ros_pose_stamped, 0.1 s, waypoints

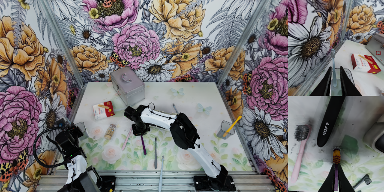R 277 73 14, -2 -1 -100, 22 -98 1, 8. L 266 466 156, 87 42 -24, 46 -88 10, 20. Camera -140 55 883, 65 0 -76, 0 -100 0
right_pose: {position: {x: 0.2769, y: 0.0730, z: 0.0139}, orientation: {x: 0.994, y: 0.110, z: -0.009, w: 0.004}}
right_gripper: {position: 0.0082}
left_pose: {position: {x: 0.2661, y: 0.4665, z: 0.1565}, orientation: {x: -0.759, y: -0.215, z: -0.606, w: 0.107}}
left_gripper: {position: 0.0203}

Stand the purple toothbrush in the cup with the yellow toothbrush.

right_pose: {position: {x: 0.2773, y: 0.0724, z: 0.0139}, orientation: {x: 0.994, y: 0.110, z: -0.009, w: 0.004}}
right_gripper: {position: 0.0000}
left_pose: {position: {x: 0.2378, y: 0.4311, z: 0.1485}, orientation: {x: -0.802, y: -0.209, z: -0.551, w: 0.094}}
left_gripper: {position: 0.0218}
